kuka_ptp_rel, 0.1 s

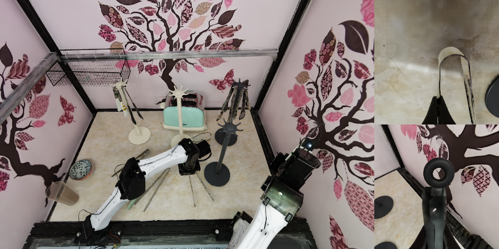R joints -43 43 66 -52 0 0, 174 -465 329, 64 -59 -48, -68 -74 0, 18. L joints -58 141 129 -79 -1 -68, 259 -95 47, 3 3 -100, 18 -98 -3, 3. Camera -108 -95 883, 64 0 -77, -2 -100 -2

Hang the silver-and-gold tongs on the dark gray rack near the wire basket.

R: GRIP(0.0)
L: PTP_REL {A1 -1.21, A2 -1.14, A3 -0.75, A4 1.53, A5 -2.08, A6 1.90}
L: GRIP(0.0)
